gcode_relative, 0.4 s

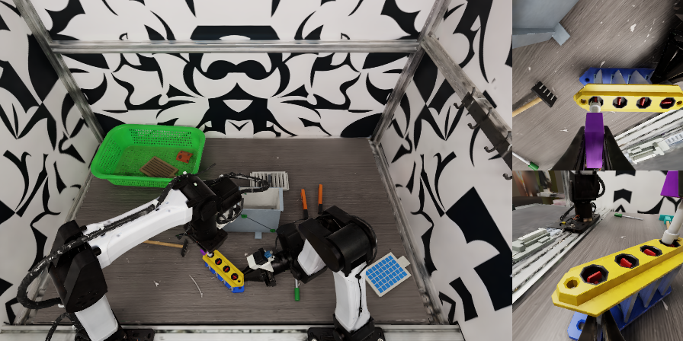R 161 -25 34, -31 94 -17, 95 31 1, 4. L 217 63 131, -2 3 -100, -66 -75 -1, 14. Camera -108 -57 884, 62 -1 -79, -1 -100 1

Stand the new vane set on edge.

T1 G91 G1 X0.0 Y0.0 Z0.0 A0.0 B0.0 C0.0 S0.0
T2 G91 G1 X-0.1 Y-0.1 Z-0.2 A0.0 B0.0 C-0.5 S0.0
